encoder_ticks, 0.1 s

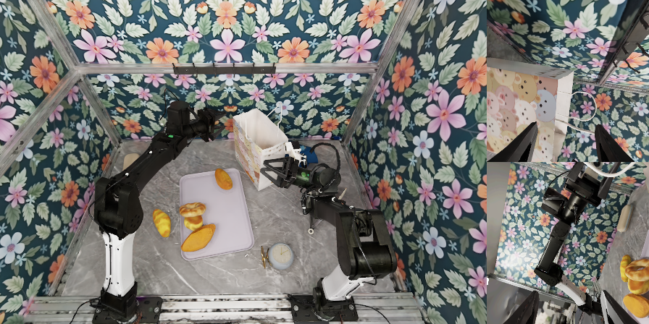R joints 3 92 42 79 -71 102, 342 -130 297, 25 96 14, 28 7 -96, 61. L joints -19 122 111 -4 31 -85, 564 19 297, 62 -75 -24, 18 -16 97, 58. Camera -124 -52 893, 63 -1 -77, -1 -100 0
2082,3097,2531,2944,1243,3209,61,1835,3441,3315,2006,2398,1082,58

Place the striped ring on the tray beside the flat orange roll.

2082,3097,2531,2944,1243,3209,60,1857,3369,3224,2027,2439,1125,58
